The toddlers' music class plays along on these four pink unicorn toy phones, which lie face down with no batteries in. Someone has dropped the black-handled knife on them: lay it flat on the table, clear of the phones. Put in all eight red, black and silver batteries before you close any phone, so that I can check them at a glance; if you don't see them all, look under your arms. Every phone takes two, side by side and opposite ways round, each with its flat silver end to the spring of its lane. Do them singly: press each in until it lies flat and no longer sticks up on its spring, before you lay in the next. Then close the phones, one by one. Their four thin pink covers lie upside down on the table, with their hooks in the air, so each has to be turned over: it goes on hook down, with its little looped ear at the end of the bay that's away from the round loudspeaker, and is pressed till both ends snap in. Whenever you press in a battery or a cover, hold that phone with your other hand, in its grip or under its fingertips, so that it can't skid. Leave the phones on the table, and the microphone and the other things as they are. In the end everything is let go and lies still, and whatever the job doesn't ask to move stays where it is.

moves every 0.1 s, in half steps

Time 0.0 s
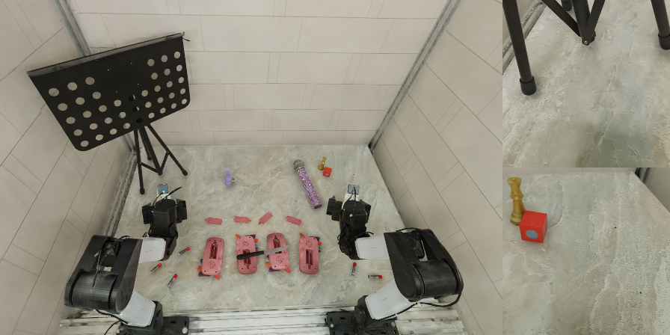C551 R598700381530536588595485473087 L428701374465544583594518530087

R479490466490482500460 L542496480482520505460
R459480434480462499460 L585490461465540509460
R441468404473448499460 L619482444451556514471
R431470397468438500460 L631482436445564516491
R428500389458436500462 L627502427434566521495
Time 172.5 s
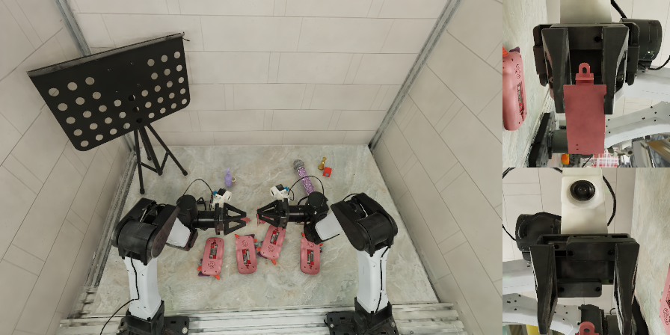C551 R513690359400503498503600499023 L503690353600501502501400501052

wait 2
L509502499
L519502499
L526502499497500499500
L530504501
L533504506
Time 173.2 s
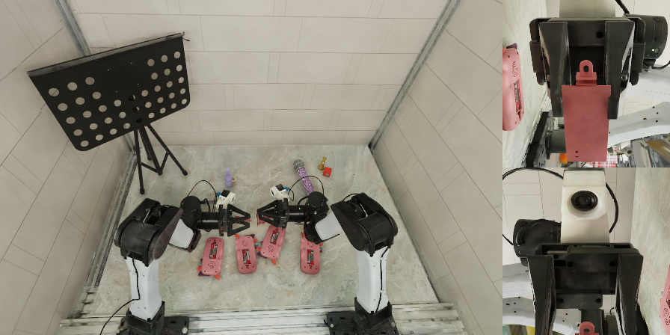C551 R513690359400503498503600499023 L507690351600501501501400502052

L534504511
L537506511
L538510513497496499500
L528514512
L515514511
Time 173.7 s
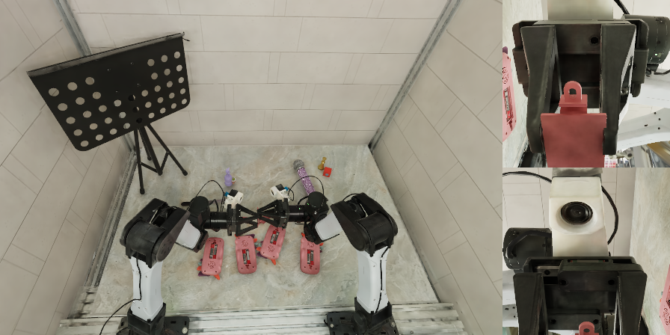C551 R513690359400503498503600499023 L513689351600500501500400501052

L505512514
L502512511
L502512511
L504512509
L503510508
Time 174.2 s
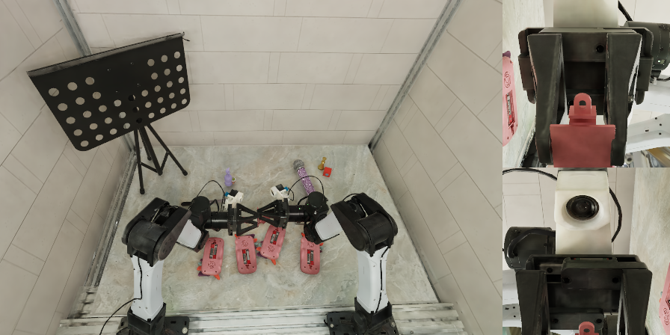C551 R513690359400503498503600499023 L514690352600501502501400503052

L501506504
hold
hold
hold
hold
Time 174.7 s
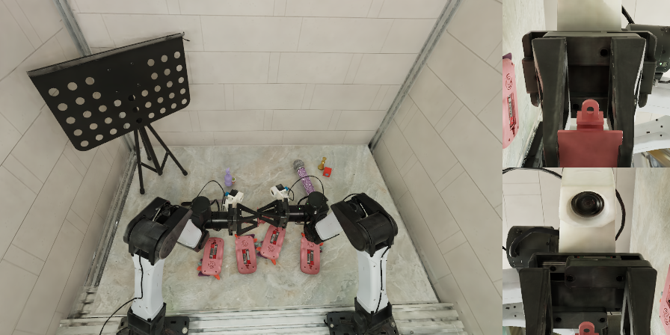C551 R513689359400503498503600499023 L514690353600500502500400503052

hold
L500502500498500501460
L500500500498500501460
L500500500498500501467
L500500500498500501478
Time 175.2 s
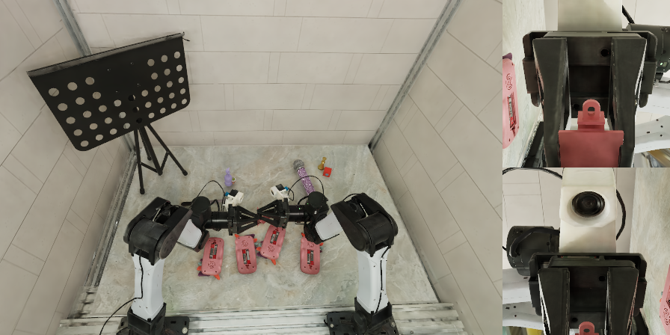C551 R513689359400503498503600499023 L514690353600501502500400503023

L500500500498502501478
L500500500498502501478
hold
hold
R501500497500500500515
